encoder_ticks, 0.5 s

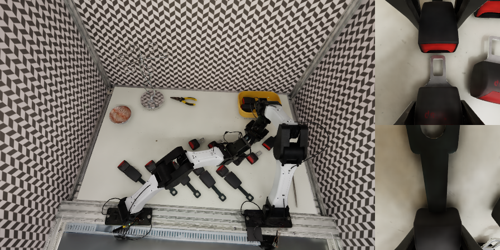R joints 0 126 97 -67 -7 44, 390 -289 21, -12 11 -99, -71 -71 1, 49. L joints -62 136 102 -18 -11 -13, 307 -206 20, 44 -44 -78, -71 -70 0, 50. Camera -117 49 971, 53 0 -85, 1 -100 0
2043,3481,3150,1280,1973,2547,49,1339,3596,3211,1844,1925,1903,50

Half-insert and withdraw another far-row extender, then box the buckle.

2043,3481,3152,1278,1973,2547,34,1345,3627,3266,1833,1926,1902,34
